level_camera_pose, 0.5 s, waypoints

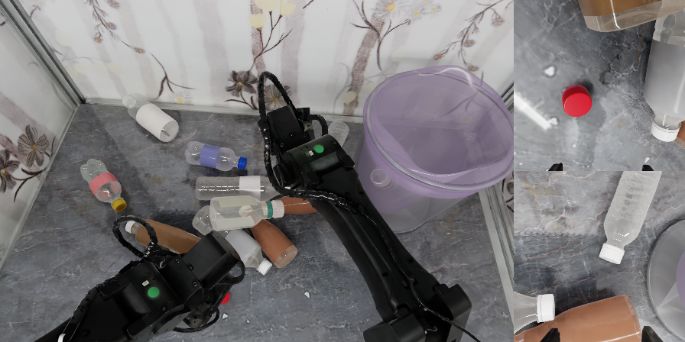R 103 609 345, 23 84 48, 97 -21 -9, 51. L -79 648 108, 22 96 20, 57 -29 77, 45. Camera 751, -1 87 49, 100 1 0
R526652336523584548597479491051 L480662277522596520557471577045

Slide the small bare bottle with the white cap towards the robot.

R531664343524585547597478489050 L480662277522596520557471577046
